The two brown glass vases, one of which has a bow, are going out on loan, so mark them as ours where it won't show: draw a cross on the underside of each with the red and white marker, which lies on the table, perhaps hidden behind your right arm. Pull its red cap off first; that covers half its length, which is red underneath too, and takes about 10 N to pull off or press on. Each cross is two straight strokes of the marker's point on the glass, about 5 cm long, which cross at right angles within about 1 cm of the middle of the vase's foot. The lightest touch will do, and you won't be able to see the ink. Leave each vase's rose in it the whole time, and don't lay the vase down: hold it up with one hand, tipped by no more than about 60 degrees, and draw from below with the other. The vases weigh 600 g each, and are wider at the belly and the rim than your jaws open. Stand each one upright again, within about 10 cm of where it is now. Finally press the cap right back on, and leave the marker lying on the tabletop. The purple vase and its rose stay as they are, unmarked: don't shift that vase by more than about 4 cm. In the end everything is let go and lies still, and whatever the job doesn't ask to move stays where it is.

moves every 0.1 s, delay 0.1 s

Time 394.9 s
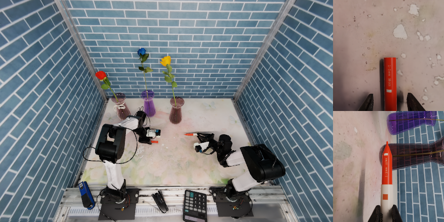C551 R557701364437525574499405532014 L478721362541591494490498401040

L504507498
L503506497
L503505496
L502505496
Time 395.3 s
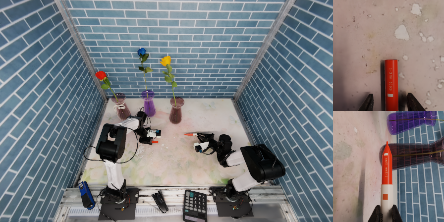C551 R557701364437525574499405532014 L479722362541591494490498401040

L502504496
L502504496
L501504496
L500503498
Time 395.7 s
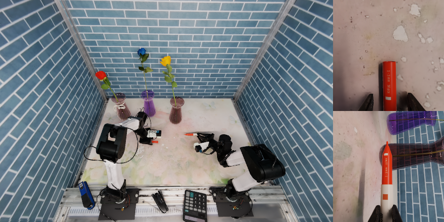C551 R557701364437525574499405532014 L479722361541591494490498401040

hold
hold
L499501500500500501460
L499501500500500501460
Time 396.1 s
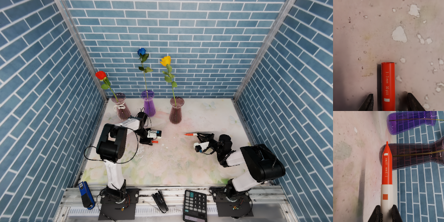C551 R557701364437525574499405532014 L479722361541591494490498400030

L499501499500500501481
L499501498500500501487
L499501498499500501487
L499501497499500501487
L499498498
L499495499
L501483500
L504472501
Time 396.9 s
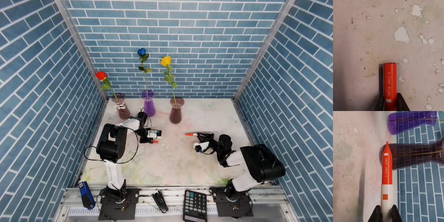C551 R557701364437525574499405532014 L479722361542591495490498400014

R498500500502500500490 L515464504500499501490
R496499501504499500490 L527456512503497500490
R496499501504500500490 L528459514504497499490
R490496500506499500490 L531462512504496498490
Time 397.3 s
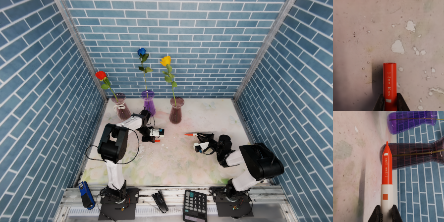C551 R557702364437525574499405531014 L485717361539592492490495401014

R485494500508499500490 L532466511503494498490
R483494500508500500490 L534469511503494498490
R487494501507501500490 L531472511503495498490
R489492502507501501490 L526477510502495498490
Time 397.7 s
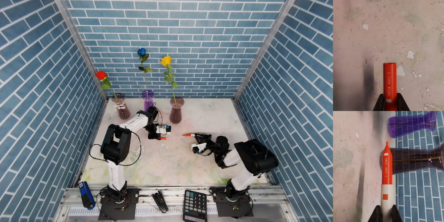C551 R552703364436522574498404527014 L495710362539592494492496400014

R491492503505501501490 L520482509501495498490
R491494502504501501490 L518485509501495498490
R491493502503501501490 L516485508502496498490
R492494502 L515485509503497498490
